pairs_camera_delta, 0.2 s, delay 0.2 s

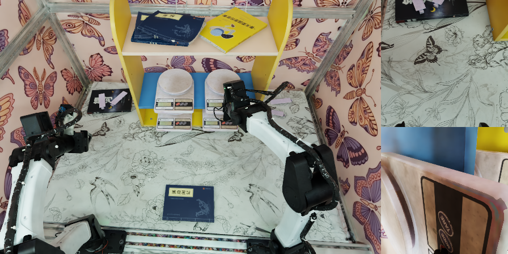R 153 -90 880, 2 -26 97, -3 96 26, 0. L -374 33 768, 4 -16 99, 100 4 -4, 60. Camera 848, -1 -57 -82

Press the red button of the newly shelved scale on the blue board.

R: position x=+1 y=+12 z=+7 rotation rx=-0.9 ry=+0.3 rz=-1.4 | L: position x=+0 y=+0 z=+0 grip=+1
